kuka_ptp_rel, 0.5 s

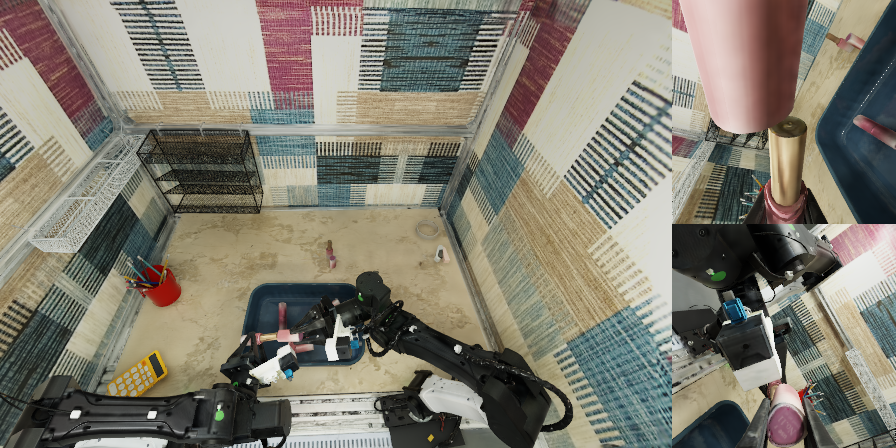R joints 38 62 33 25 -67 -59, 131 -11 274, -25 97 -2, 56 16 81, 24. L joints -95 70 47 -56 -78 -10, 152 94 220, 97 -11 -21, -24 -35 -91, 24. Camera -116 -48 911, 65 -10 -75, -14 -99 2

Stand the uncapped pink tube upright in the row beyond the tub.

R: PTP_REL {A1 -3.79, A2 -1.19, A3 0.36, A4 -2.28, A5 -3.37, A6 -1.16}
R: GRIP(0.0)
L: PTP_REL {A1 0.81, A2 -4.65, A3 -4.22, A4 4.46, A5 0.20, A6 5.18}
L: GRIP(0.0)
